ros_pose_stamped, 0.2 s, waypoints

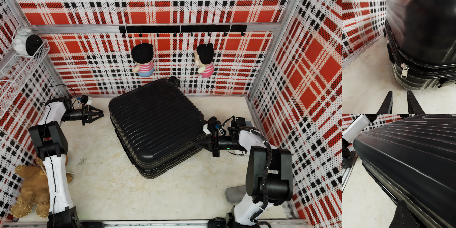R 307 -182 164, 16 94 -30, 97 -20 -10, 0. L 525 300 108, 27 -92 -28, -95 -30 9, 19. Camera -122 -67 885, 64 0 -77, -1 -100 -1
right_pose: {position: {x: 0.3070, y: -0.1819, z: 0.1645}, orientation: {x: -0.644, y: -0.486, z: -0.430, w: 0.404}}
right_gripper: {position: 0.0000}
left_pose: {position: {x: 0.5251, y: 0.3001, z: 0.1084}, orientation: {x: 0.662, y: -0.449, z: 0.461, w: 0.384}}
left_gripper: {position: 0.0195}

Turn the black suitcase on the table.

right_pose: {position: {x: 0.3069, y: -0.1817, z: 0.1643}, orientation: {x: -0.644, y: -0.486, z: -0.430, w: 0.404}}
left_pose: {position: {x: 0.5355, y: 0.3085, z: 0.1200}, orientation: {x: 0.697, y: -0.384, z: 0.444, w: 0.412}}
left_gripper: {position: 0.0185}
